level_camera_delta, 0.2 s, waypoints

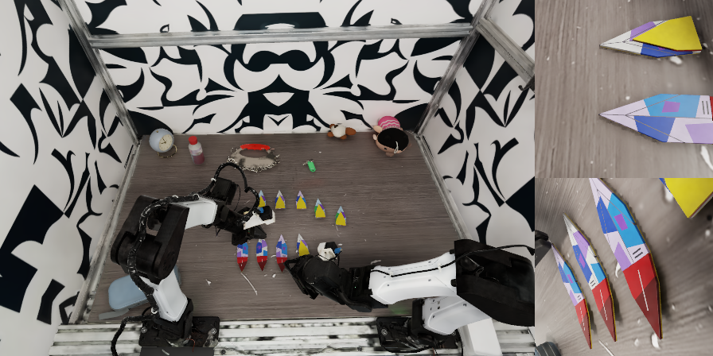R 59 823 301, -57 64 52, 47 77 -43, 34. L -26 839 411, 72 69 -2, 2 -5 -100, 2. Camera 882, -1 80 60, 100 1 0

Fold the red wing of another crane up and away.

R502512502501504501501 L512491505503501494499
